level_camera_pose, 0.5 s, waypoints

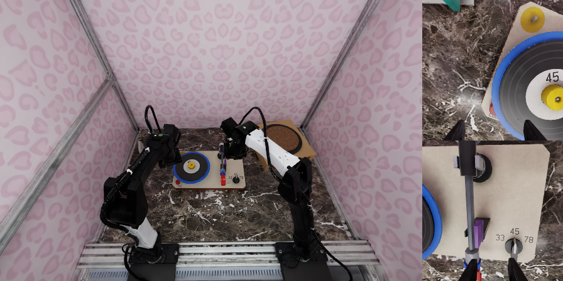R 92 722 499, -12 98 18, 99 12 2, 29. L -203 728 472, -9 97 24, 93 0 36, 56. Camera 888, -1 76 65, 100 1 0
R523680375488598518599512502029 L449682368491597524593500536056

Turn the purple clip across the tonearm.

R517682375487598516599513499029 L447684369492597523594499534056
